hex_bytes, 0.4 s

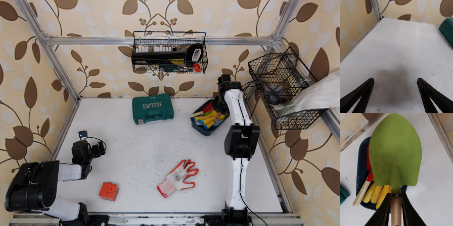R 269 756 643, 10 96 27, 83 7 -56, 21. L -414 842 489, -19 54 82, 97 -2 24, 93. Camera 889, -1 76 64, 100 1 0

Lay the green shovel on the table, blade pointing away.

8017F97FC8028007FAFFF800800800800800800000
